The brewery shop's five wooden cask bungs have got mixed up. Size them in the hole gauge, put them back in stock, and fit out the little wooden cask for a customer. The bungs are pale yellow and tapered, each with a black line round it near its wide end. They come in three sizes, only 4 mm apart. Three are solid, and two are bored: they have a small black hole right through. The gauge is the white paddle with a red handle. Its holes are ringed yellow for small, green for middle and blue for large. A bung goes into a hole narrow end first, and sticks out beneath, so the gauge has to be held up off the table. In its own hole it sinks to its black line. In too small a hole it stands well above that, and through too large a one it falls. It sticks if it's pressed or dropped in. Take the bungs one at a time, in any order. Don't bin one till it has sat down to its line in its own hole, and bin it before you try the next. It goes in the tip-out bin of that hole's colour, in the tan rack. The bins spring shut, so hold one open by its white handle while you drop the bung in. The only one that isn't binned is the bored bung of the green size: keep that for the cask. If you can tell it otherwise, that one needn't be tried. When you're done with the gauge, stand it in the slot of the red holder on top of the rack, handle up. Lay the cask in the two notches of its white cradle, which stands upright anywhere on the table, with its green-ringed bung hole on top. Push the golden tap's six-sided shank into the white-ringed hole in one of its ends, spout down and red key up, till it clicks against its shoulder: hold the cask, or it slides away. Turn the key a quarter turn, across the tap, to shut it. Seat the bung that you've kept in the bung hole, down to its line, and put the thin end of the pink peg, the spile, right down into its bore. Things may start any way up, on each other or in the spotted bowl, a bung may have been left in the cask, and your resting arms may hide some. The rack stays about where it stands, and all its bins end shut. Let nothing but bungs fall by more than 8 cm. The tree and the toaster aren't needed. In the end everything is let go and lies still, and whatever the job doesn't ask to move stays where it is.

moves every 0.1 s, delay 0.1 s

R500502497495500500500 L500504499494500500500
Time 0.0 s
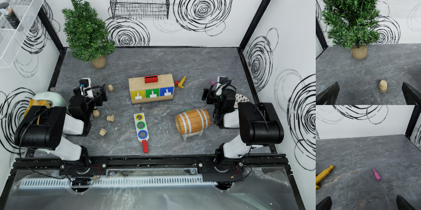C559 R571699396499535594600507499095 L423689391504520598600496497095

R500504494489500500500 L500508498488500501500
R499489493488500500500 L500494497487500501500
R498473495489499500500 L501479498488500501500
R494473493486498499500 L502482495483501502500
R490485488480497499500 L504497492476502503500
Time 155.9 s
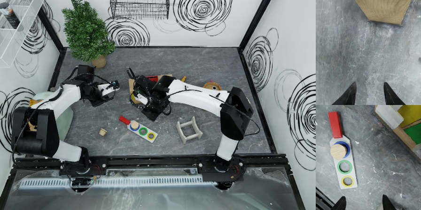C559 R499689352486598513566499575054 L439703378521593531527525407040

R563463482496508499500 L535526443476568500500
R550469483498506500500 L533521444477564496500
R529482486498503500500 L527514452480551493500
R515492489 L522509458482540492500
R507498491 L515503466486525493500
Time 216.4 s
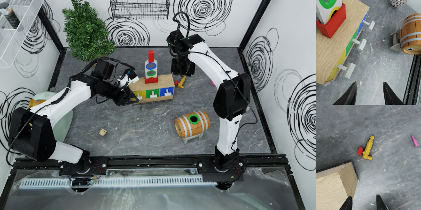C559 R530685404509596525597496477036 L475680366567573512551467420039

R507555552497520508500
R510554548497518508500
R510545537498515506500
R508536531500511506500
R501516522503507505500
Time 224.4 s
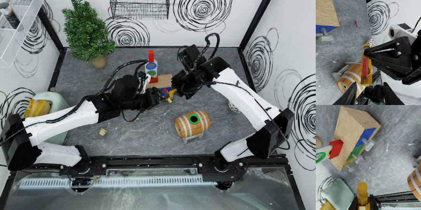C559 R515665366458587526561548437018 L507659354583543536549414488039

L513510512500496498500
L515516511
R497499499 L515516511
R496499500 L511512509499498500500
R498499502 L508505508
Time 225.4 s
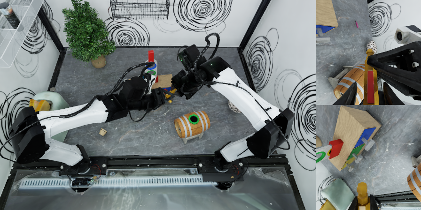C559 R515665366458587526561548437018 L512664357582543537550414490039

R502501501 L503499505501498499461
L502501505500498499482
L501500504500498499482
L501500504500499499482
L500500503
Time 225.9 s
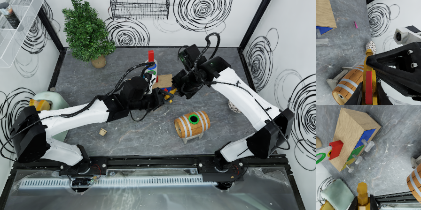C559 R516665367459587526561548437018 L513664357583542537549413490018

L500500503
L499500502
L499499502
R498500499
R498500499
hold
R498500499
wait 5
R499501498499500500519
R500502496498499500519
R505496492497499499516 L500500501502500501490
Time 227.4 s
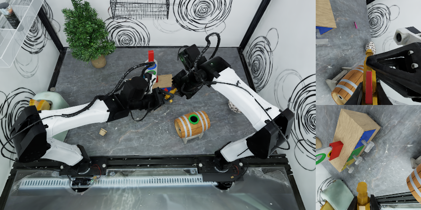C559 R514665366458587525561548437036 L513663358582541539548413491018

R514491492497500497500 L500501499505503503490
R523485489496501495500 L495508488516510510490
R529483486495501494500 L490515478528516516490
R547483488494506492500 L480529461541524523490
R563483491494510491500 L473537447550531528490
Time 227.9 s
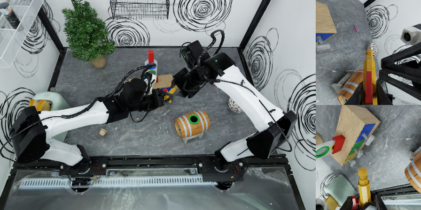C559 R518658363457587524560547435036 L511668354581543539555422471019

R579491484496516492540 L469540444556535529490
R587499474498520493540 L468540447558537528490
R576524466491517493539 L471539453554535523490
R562547466482514493519 L475537457550532518490
R540575471466509495510 L494533472539525511490
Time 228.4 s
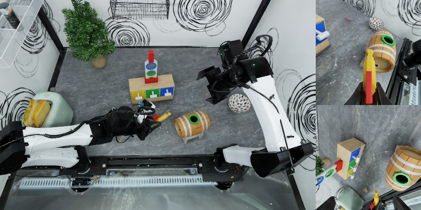C559 R549658357469590531538541417094 L498686332582548531545480413018

R529589473457506497500 L511530485529519505490
R520580473458503499500 L521535497517512505490
R516564471463502500500 L522543500509508506490
R511533476479500501500 L518529499506506504490
R508515482488499500500 L517513499504505501490
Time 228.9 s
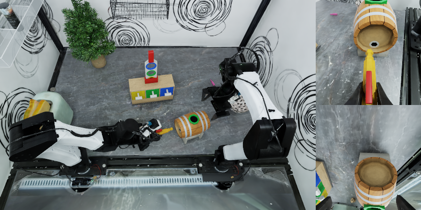C559 R554684352470595493531503405094 L503704331578555529536497407018

R506506485493498500500 L514496499504504497490
R506505486493498499500 L511490498504504496490
R506505486493498499500 L505494496503504498490
R507506486493498498500 L502499495502504500490
R506505486493499498500 L501501494502504501490
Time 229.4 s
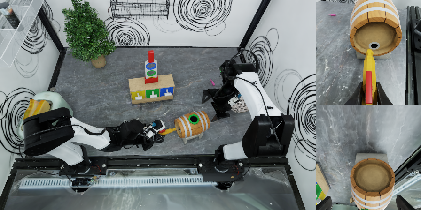C559 R555684351469595492532502405094 L506703332580551530536498407018

R504504489494499498500 L501501494502504501490
R503503493496499498500 L500501495501504501490
R503502496 L500502496
R502501498 L499502497
L499502498
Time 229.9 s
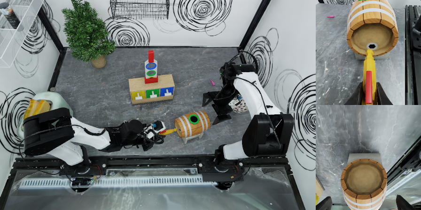C559 R555685348469594486533497406094 L506703332581551529534501406018

L499502498
L499502499
L499502499
L499502500
L499502500
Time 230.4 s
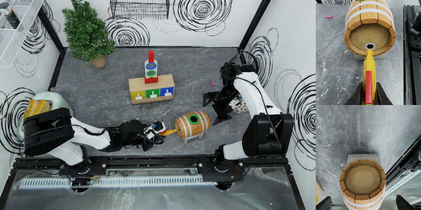C559 R556685348470594486533496406094 L507703331581551528532500405018

L499502500
L499502500
L499502500
L499501500
R497505503503500502500 L501502501500498500490
R493510504505499503500 L503502502500497499490
R492514503505499503500 L505502503500496499490
R492513503505500502500 L508500502500496498490
R492509503504500502500 L509498502500496498490
R493507502503500502500 L510497502501497498490
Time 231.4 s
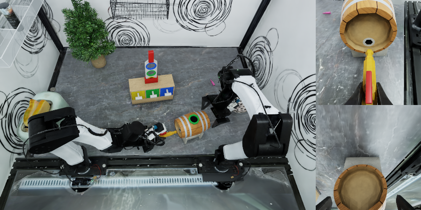C559 R555691347470594486534497406094 L507707330579554528533500406018

R495504502503501502500 L510493504501497497490
R495502502503501502500 L509491504501497496490
R495499503503501502500 L507490505501497496490
R495498503503501502500 L506490504501498496490
R496497502502501502500 L506491504501498497490
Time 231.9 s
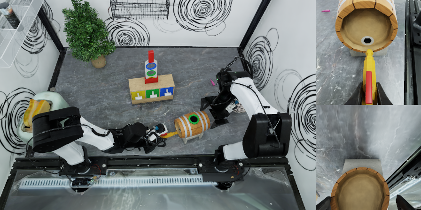C559 R554693347470594486534497406094 L508707330579554528534500406018

R496497502502500502500 L506491504501498497490
R496498501502500502500 L505492504501498497490
R497498501 L503495502
L501498501
hold
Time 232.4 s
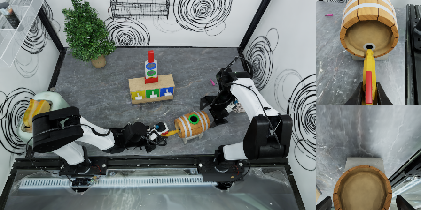C559 R553692348469594488533500406094 L509705331580551530535500406018

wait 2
R500504502
R499507503501500500500
R499510502
R499512501
R500510501
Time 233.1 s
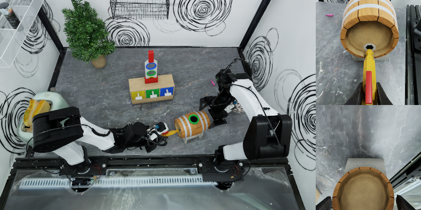C559 R553694348468594489533500406094 L509705331580551530536500407018

R500509500499500500500
R500506501
R500503501
R500503501
R500503500
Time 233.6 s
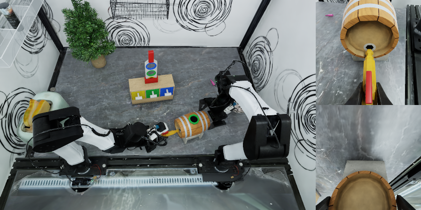C559 R553696348468594489533500406094 L509705331580551530536500407018

R500503500499500500460
R500503499499500500460
R500502500499500500460
R500502500499500500460
R500502499499500500460
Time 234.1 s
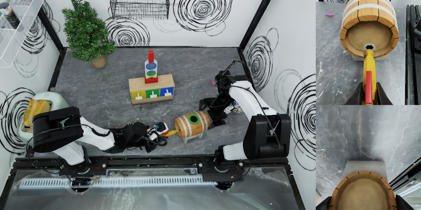C559 R553696348468594489533500406091 L509705331580551530536500407018

R500502499
R500502500
R500502500
R500502500
R500502500
R500502499
R500502499
R500502499
R500502500
R500502500
R500502500
R500502499
R500502500
R500502500 L502500500
R500502499 L504499501
R500502500 L504499501
R500502499 L504500501
R500502500 L502501500
R500502500 L502502500
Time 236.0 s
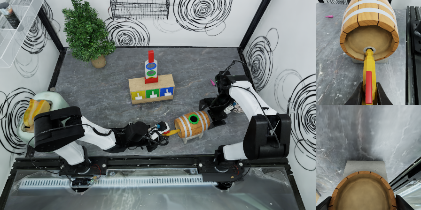C559 R553696348468594489533500406091 L511705332580551530536500407018

R500502499 L502500500
R500502500 L503501501
R500502499 L504501501
R500502500 L505501502
R500502500 L504501501
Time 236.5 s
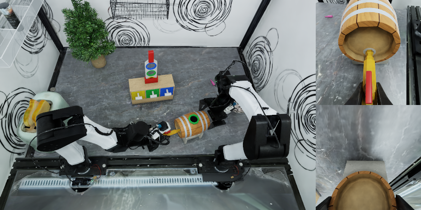C559 R553696348468594489533500406091 L512705332581551530536500407018

R500502499 L502501501
R500502500
R500502499
R500502500
R500502500
R500502500
R500502500
R500502500
R500502500
R500502499
R500502500
R500502499
R500502499 L504501501
R500502500 L509501503
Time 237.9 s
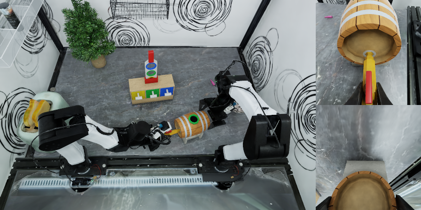C559 R553696348468594489533500406091 L514705333581551530536500407018

R500502500 L512501504
R500502499 L513501504
R500502499 L515500505
R499502499 L519500507
R499502499 L511501504
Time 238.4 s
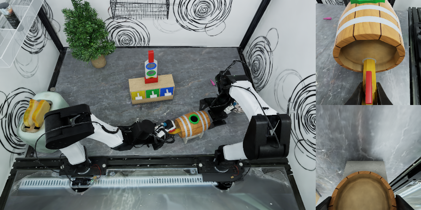C559 R554696348469595490533501406091 L517705334580551531536500407018

R497503498 L509500503
R496503497 L508500502
R496503497 L508500502
R496503497 L508500502
R496503497 L508500502
R496503497 L507500502
R495503497 L507500502
R495503497 L507500502
R496503497 L507500502
R495503497 L507500502
R495503497 L507500502
R496503497 L507500502
R495503497 L508500502
R495503497 L507500502
R495503497 L510500503
R495503497 L513500504
R495503497 L513500504
R494503496498500503490 L511500503
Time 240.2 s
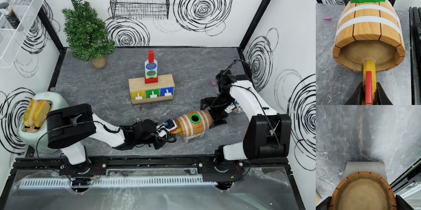C559 R555696349472595491533501406091 L519705335580551531536500407018

R492503495497500504490 L509500502
R492503495497500504490 L509500501
R492503495497500504490 L509500501
R492503495497500504490 L509500502
R492503495497500504490 L508500502
R492503495497500504490 L508500502
R492503495497500504490 L509500502
R492503495497500504490 L509500502
R492503495497500504490 L509500502
R492503495497500504490 L508500501
R492503495497500504490 L508500501
R492503495497500504490 L508500501
R491503495497500504490 L508500502
R492503495497500504490 L505499501
R492503495497500504490 L501499499
R492503495497500504490 L497499497
R491503495497500504490 L493500496
R492503495497500504490 L492502496499500501516
R492503495497500504490 L491503496499500502516
R492503495497500504490 L485501494499500504514
R492503495497500504490 L478499492498500505500
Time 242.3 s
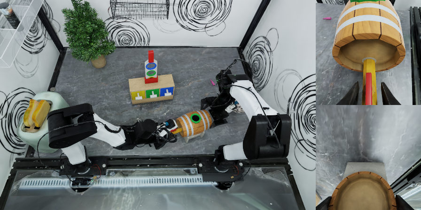C559 R555696349471595491533501406091 L518705334580552531536500407033

R492503495497500504490 L468492489498500506500
R493503496497500504490 L461489486497500508500
R496502497 L454485483497500510500
R498501497 L450484481496500512500
R498501497 L458493483494501519500
